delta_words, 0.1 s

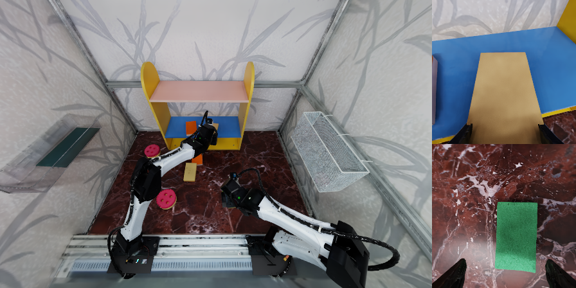R 84 710 248, -12 89 44, 99 6 16, 87. L -33 628 597, 16 49 86, 98 0 -18, 53. Camera 799, 0 77 64, 100 0 0

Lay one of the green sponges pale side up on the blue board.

R right 13 up 3 away 6 tipaway 1 cw 2 tipright 3 open 1 L left 1 up 10 away 7 tipaway 2 ccw 1 tipright 1 close 15
